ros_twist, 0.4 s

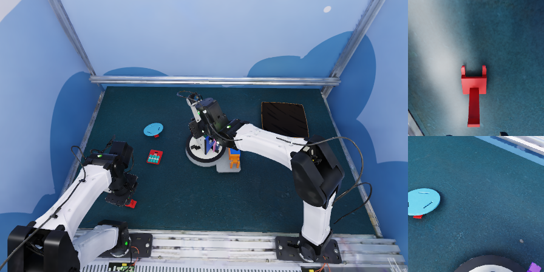R 410 76 174, 68 45 -57, 57 -82 2, 12. L 143 295 75, 0 1 -100, 97 -23 -1, 30. Camera -123 27 847, 57 2 -82, 2 -100 0

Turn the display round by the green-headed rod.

right_twist: {linear: {x: -0.009, y: 0.002, z: 0.001}, angular: {x: 0.01, y: -0.01, z: 0.01}}
right_gripper: {position: 0.009}
left_twist: {linear: {x: 0.000, y: 0.000, z: 0.000}, angular: {x: 0.00, y: 0.00, z: 0.00}}
left_gripper: {position: 0.030}
